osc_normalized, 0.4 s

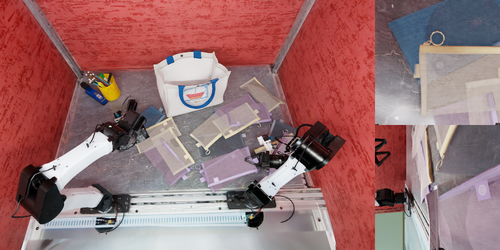R 157 -305 77, 20 92 -33, 8 -36 -93, 2. L 256 188 125, 41 7 -91, 43 -90 12, 91. Camera -115 -40 934, 47 -1 -88, -3 -100 -1

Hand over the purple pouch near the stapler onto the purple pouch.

[0.020, -0.079, -0.086, -0.271, -0.054, 0.007, 0.16, -0.002, -0.002, 0.005, 0.007, -0.002, -0.012, -0.94]
